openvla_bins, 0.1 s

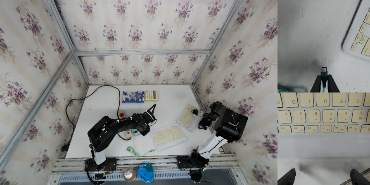R 523 259 936, -8 62 78, 66 -55 50, 90. L 40 295 875, 16 52 84, 63 60 -50, 9. Camera 892, 1 -65 -76

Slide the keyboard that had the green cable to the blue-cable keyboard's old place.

128 128 128 128 128 128 255 128 128 128 128 128 128 0
